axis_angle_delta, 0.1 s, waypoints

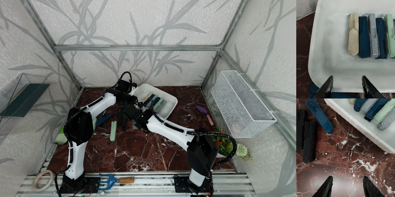R 311 -23 133, 50 5 -87, 10 -100 0, 46. L 513 41 104, 47 -39 -79, -54 -84 9, 47. Camera -47 -60 795, 64 0 -77, -1 -100 0

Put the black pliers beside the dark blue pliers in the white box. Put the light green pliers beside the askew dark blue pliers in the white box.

right position: 1.7 4.0 -0.3; rotation: -0.64 0.37 -0.67 1.7; gripper: 4.6
left position: -3.2 9.7 2.3; rotation: -0.05 -0.44 0.89 12.4; gripper: 4.6
